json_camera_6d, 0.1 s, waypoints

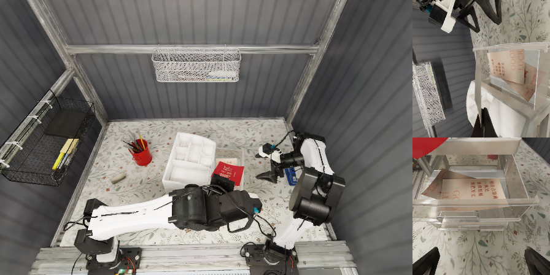R 218 119 798, -83 26 50, 15 -76 64, 96. L 62 141 616, 29 -27 92, -18 93 33, 2. Camera 886, -1 -63 -77
{"right": {"position": [0.218, 0.119, 0.798], "rotation": [-0.541, -0.600, -0.589, 0.147, -0.757, 0.637], "gripper": 0.096}, "left": {"position": [0.062, 0.141, 0.616], "rotation": [0.939, 0.259, -0.226, -0.177, 0.928, 0.327], "gripper": 0.002}}

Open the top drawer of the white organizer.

{"right": {"position": [0.218, 0.119, 0.798], "rotation": [-0.546, -0.595, -0.590, 0.143, -0.760, 0.634], "gripper": 0.097}, "left": {"position": [0.074, 0.120, 0.672], "rotation": [0.977, 0.181, -0.115, -0.152, 0.962, 0.225], "gripper": 0.000}}
